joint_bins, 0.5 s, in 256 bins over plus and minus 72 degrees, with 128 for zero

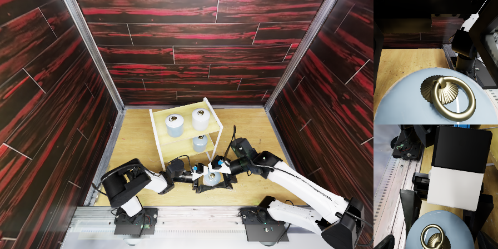R joints 39 61 50 -45 -39 -45, 130 -58 198, -8 76 -65, 99 10 -1, 86. L joints -54 93 21 65 41 5, 133 -56 148, -7 -99 -11, -100 7 2, 74. Camera -114 59 876, 62 0 -78, 0 -100 0

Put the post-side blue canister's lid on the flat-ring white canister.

92 119 153 89 113 113 254 120 100 114 117 91 123 171
